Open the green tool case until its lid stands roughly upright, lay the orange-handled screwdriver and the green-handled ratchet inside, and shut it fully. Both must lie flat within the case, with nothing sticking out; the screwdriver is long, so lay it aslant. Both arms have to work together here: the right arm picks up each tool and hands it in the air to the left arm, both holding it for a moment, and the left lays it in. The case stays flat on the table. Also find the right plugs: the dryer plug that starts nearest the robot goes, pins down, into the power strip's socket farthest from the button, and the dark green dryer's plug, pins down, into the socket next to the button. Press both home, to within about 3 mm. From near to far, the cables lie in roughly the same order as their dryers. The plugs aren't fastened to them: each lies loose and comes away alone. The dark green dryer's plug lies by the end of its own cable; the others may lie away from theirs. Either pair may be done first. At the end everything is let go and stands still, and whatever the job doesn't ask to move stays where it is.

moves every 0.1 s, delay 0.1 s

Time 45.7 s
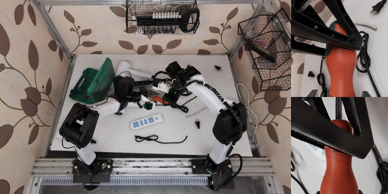C562 R527705351466594494550524583031 L517705359593534511480575437044

L500501499500500500460
L500501499500500500460
L500500500500500500476
L500500500501500500476
L500500500501500500476
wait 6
R500500499500500500521 L500499500
R500500499500500500521
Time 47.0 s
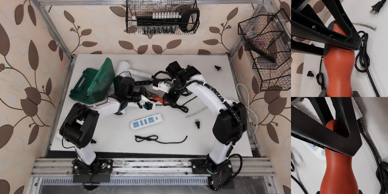C562 R527705352466594494550524583031 L517706359593535511479574437024

R500499499500500500519
hold
R506486500 L500498499
R512472501 L500498499
R512469501 L500498499
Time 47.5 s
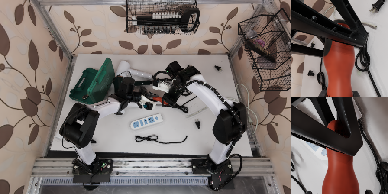C562 R527703352466594494550523583050 L517706359593535511479575437024

R522478507499506498500 L500498499
R530491510497513496500 L500497499
R532502513497516495500 L489488502498499500490
R530508516498518494500 L478478506496497501490
R525513516499517494500 L470468508495495501490
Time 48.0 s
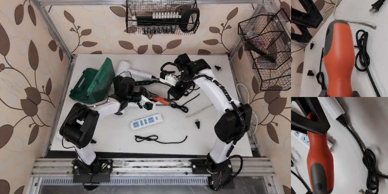C562 R535697357466594499560523577050 L516706359593536511479574436024

R518513512499513495500 L474465508497496500490
R518516512499513495494 L474461507498497500490
R520517515499515495494 L473464504496498501490
R523520518499517495500 L468464505494497502490
R519518515499514495500 L473469503495497502490
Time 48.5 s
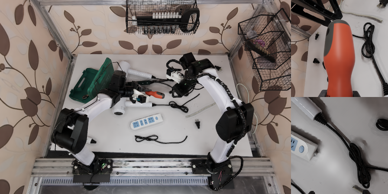C562 R542700362470595504573521565045 L506696364591539517483571431024

R519519515499514495500 L474468501495498502490
R520520516499515494500 L472469499494498502490
R523522518499517494500 L467465502494497502490
R520520515499514495500 L473469499495497501490
R521520515499515495495 L473468497495498501490
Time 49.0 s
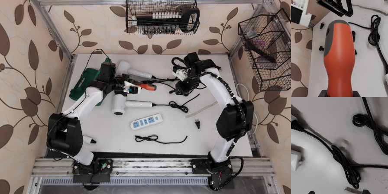C562 R548704368474596509584518551045 L495686369588543522485567427024

R521520516499515495495 L471469496494498501490
R524522519499517494500 L464466500493496501490
R520520515499514495500 L471472499494497500490
R521520515499515494500 L471478497493498500490
R521519515500515494500 L470482497491498500490
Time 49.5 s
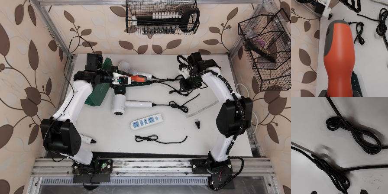C562 R555709374480597512592515536041 L483675372585545527489564424024

R524521517499517494500 L463480501490496500490
R521519514499514495500 L471486500491497499490
R518517512499512495500 L471491498490497499490
R515513511500511496500 L470494498489497498490
R515512511500511496500 L462491503489495498490
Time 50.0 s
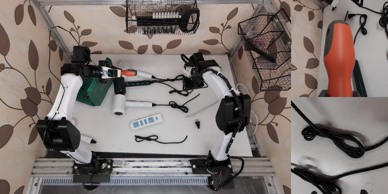C562 R560714378485598514597512521041 L470669376582549531494560420024

R513511509500509496500 L470492501491496498490
R514511510500508496495 L471494499491496497490
R514510511500508496495 L470497499490496496490
R516511512500509496500 L462497503490494496490
R514508511501508496500 L469498502491495496490
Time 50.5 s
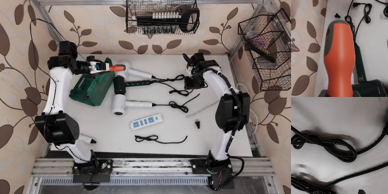C562 R563717380488598515599511512036 L456667381578552535501555416024

R514507512501509496500 L472501500491495495490
R513507513502509496500 L472502500491495494490
R515509514501510495500 L465502504491494494490
R514508512501508496500 L470501503492495494490
R514508512501508496500 L472503502492495494490
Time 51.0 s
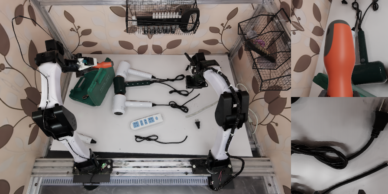C562 R567720383491598515600509503036 L441668386574554540511550414024

R515507512501509496500 L473505501492495493490
R516508514501510495500 L466505503492494493490
R514507512501508495500 L472504502493495493490
R513507510501507496500 L473507502492494493490
R512506509501506496500 L475510502491494493490
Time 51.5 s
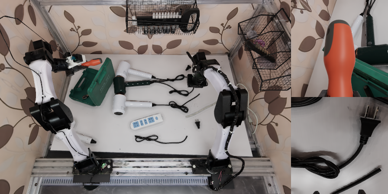C562 R570722386494599516600507494036 L427672390571555544519545413024

R512505510501506496500 L470512505490493493490
R511505509501505496500 L475510503491494493490
R510506508501505496500 L479518501488494494490
R511506508501506496500 L483525499486494494490
R512506509501506496500 L481532502484493495490
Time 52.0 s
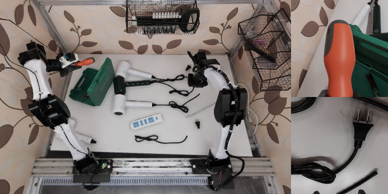C562 R571723388496599516599506490036 L416677395569556546527540412024

R511506508501505496500 L484528499486494495490
R511505508501505496500 L488533498485495496490
R511505508501506496500 L494536496484496497490
R512506509501506496500 L497543497483496498490
R512506508501505496500 L499539497485497497490
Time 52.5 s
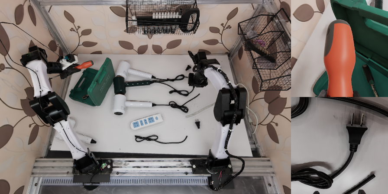C562 R573724389498599517599505485036 L411688397567560543532529410024

R512506508501505496495 L501543497484497498490
R512506508501505496495 L504544498484497498490
R512506509501506496500 L507549497483498498490
R511505508501505496500 L508541497485498498490
R509504507500504496500 L511541500486496498490
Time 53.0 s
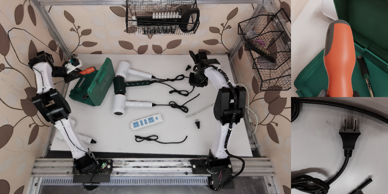C562 R575725390499599517598504481032 L411704398566566537535516408024

R508503506500503496500 L513538502488493498490
R507503505500503496500 L515537504489492498490
R507504501500502496500 L512526504492493498490
R507504500499502497500 L511513508496491499490
R506504500499501497500 L510508509498490499490
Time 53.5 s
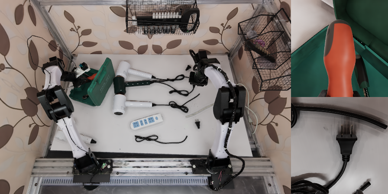C562 R575725392501598518598503479032 L416719400565569532541504409024

R504504500 L510506507498490499490
R503502500 L510496508500492500490
L508488509502493500490
R501498501 L506486508502494500490
R500498501 L505488505502494500490
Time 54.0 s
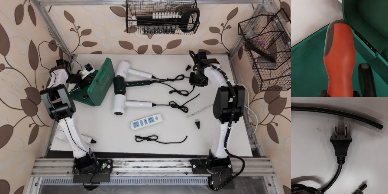C562 R577727392503599517598500478032 L420726403562570536550501413024

L505491503501494500490
L506492502500495500490
L505489503501496500490
L504487502
L502486499
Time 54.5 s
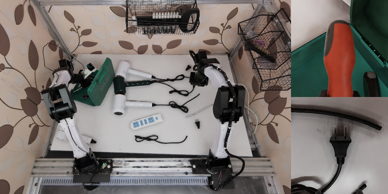C562 R577726392503599517598500478032 L422728405560569540554501416024

L501485498
L501485498
L501485497
L501487497
L502492496
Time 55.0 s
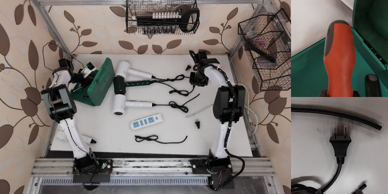C562 R577726392503599517598500478032 L422726405559569542555503417024

L502499496
L502504496497500499490
L501505497
L501504498
L501504500
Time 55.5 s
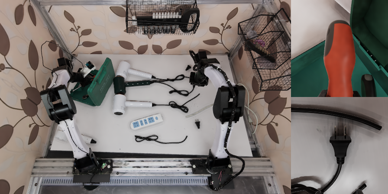C562 R577726392503599517598500478032 L422723405559569542556502417024

L500503500
L500503500
L500503500
L500503500
L500503500
L500503500
L500503500
L500503500
L500503500
R502507505 L498514499
R503513510 L496524498
R503513509 L496522498
R504518511 L495524500
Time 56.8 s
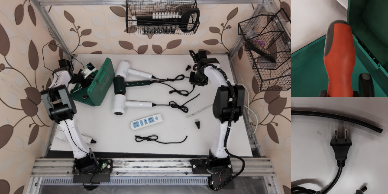C562 R577727393503599517598501478032 L422727403560569540556500417024

R505518511 L495522502502501501490
R504514512 L494517503503501501490
R504514510 L494517503502501501490
R502513508 L494516503
R501510507 L494512503
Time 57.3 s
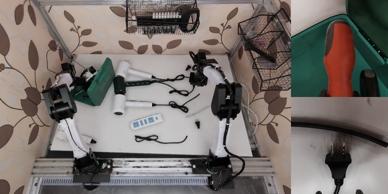C562 R578733396503599516597500477032 L423734403560570539555500417024

R501510506 L494509502
R501511506 L495506501
R502511506 L495505501
R502511506 L495504501
R502511505 L496503500
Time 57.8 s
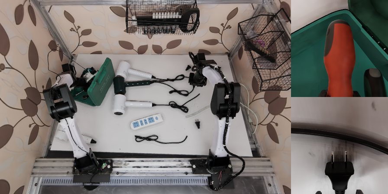C562 R578736397503599516597500477032 L422736403560570540555501416024

R502510505 L497501500501500500518
R502510505 L499499501501500500518
R502508504 L501498500501500500516
R501506503 L502499499
R501505503 L502499498
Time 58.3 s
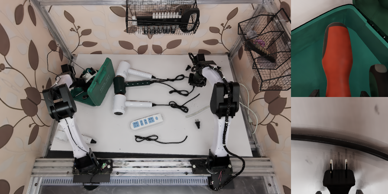C562 R579738398503599516597501477032 L421737404559569541555502416041

R501504502 L502498499
R501504502 L501497500
R501505502 L501497500
R501504502 L501497500
R501503501 L501497500
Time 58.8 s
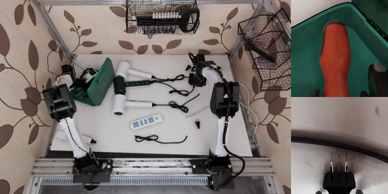C562 R579739399503599517597501478032 L421737403559570540555502416041

L501497500
L501497500
L501497500
L501497500
L501497500
L500497501
L500496501
R500500500500500500468 L500496501
R500500500500500500468 L500497501
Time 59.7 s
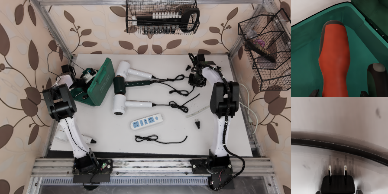C562 R579739399503599517598501478026 L421737403560570540555502416041

R500500500500500500480 L500497501
R500500500500500500480 L500497501
R500500500500500500480 L500498501
L500498501
hold
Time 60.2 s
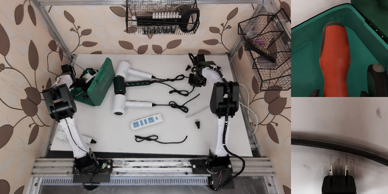C562 R579739399503599517598501478020 L421737403559569541555502416041

hold
hold
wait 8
R500484499 L498482498
R500468499 L496463496
R497454492500503500490 L494444496502499503500
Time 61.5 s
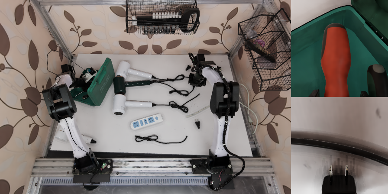C562 R579738399503599517598501478020 L421735403560569540555501416041

R495447484500506500490 L492434496505498506500
R492457471499511500490 L490440494506496509494
R490465465500516500490 L489453494505494512494
R486475463501518500490 L487465494504492513500
R485486460500519500490 L488472495504491515495
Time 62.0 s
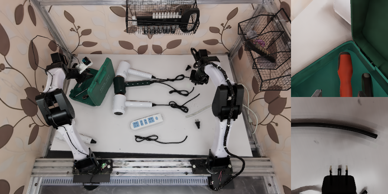C562 R577726394503599516595502469020 L420707403554568550556516419035

R487490462501521499490 L489473495504491515495
R489489466502521499490 L490476496504491515500
R489486467503522498490 L496474497506490516500
R488485465504524498490 L500474495508489517500
R490486469504521498490 L500482496507490516500
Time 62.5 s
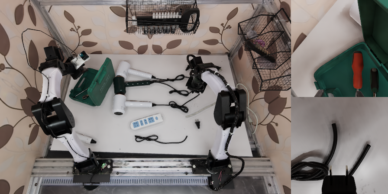C562 R571725379506599512586501449020 L419690400538570561559532426031

R490488467503522498490 L504480496509489516500
R491488465503523498490 L506481496510488517500
R493491467502521498490 L506488497508488515500
R492491465502521498490 L510486496510488515500
R493492464502522497490 L511487496511486516500
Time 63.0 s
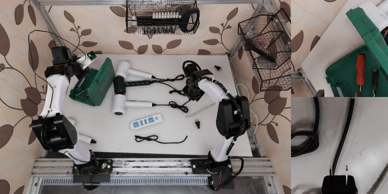C562 R566723367508599511573501431020 L427679395522568570557549434031

R494494464502521497490 L510492495510486515500
R493496460502522497490 L513491494512485516500
R493498457501524497490 L511492494514484517500
R495499463501521497490 L505496496512484514500
R495501462501522497490 L504498498513484514500
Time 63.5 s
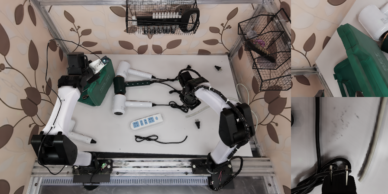C562 R560723354510599509556502417020 L439675388507562578552565444031

R495504459501524497490 L502499499515483515500
R497504461501521496490 L498502499513483514500
R495508463501521497490 L497502500513485512500
R496512464502522497490 L491500503513485511500
R498513468502519497490 L489501503512487509500
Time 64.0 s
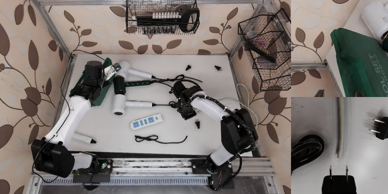C562 R555727341512599505536500407020 L445677383491554584545577455031

R501521478502515497490 L493502502511488509500
R503528490503510498490 L496502501512488509500
R504530494503507498490 L497505499513488510500
R504529495502504497490 L496507498513488511500
R504519497501502497490 L494507498513488512500
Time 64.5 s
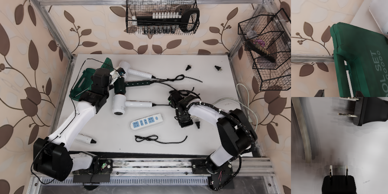C562 R554736335513599504523500403020 L447681381481546587541584465031

R504509497501501497490 L494505498514487512500
R505504496501501497490 L494503498514488510500
R507502494500501496490 L494503498513488509500
R508502492499501496514 L493504499511489509500
R508502491499501495514 L494506499510489509500
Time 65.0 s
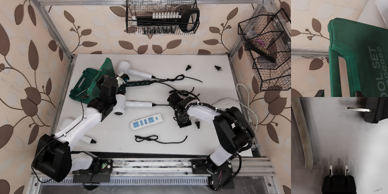C562 R553739336512599506522503403020 L448684379471534590533591476031

R508502491498501495513 L495510498509489509500
R506500494499500496500 L495512496508489509500
R506485493498500497500 L494508497507491507500
R506470494 L492504499506492505500
R504469496 L491501500505492503500
